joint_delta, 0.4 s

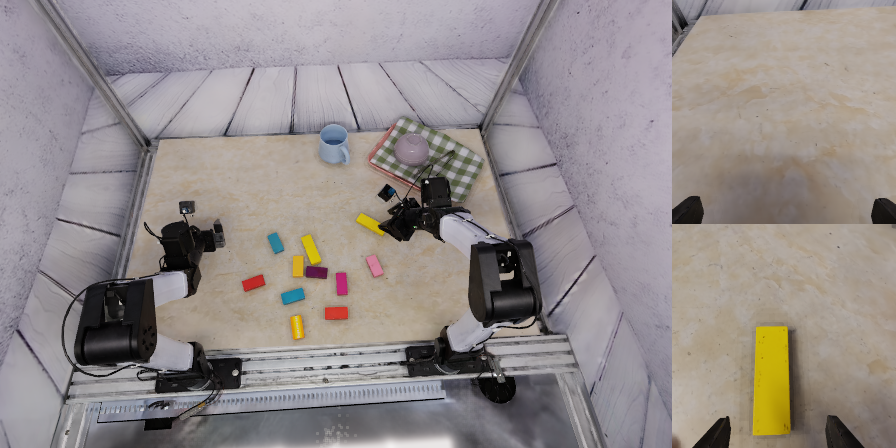R joints 4 94 51 -16 -33 -41, 368 -194 70, 42 56 -72, 80 -60 1, 53. L joints 3 88 24 35 -3 3, 384 325 72, 88 7 -47, 4 -100 -8, 90. Camera -116 -20 955, 48 -3 -88, -6 -100 0

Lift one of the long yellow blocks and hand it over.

R502511491516495501499
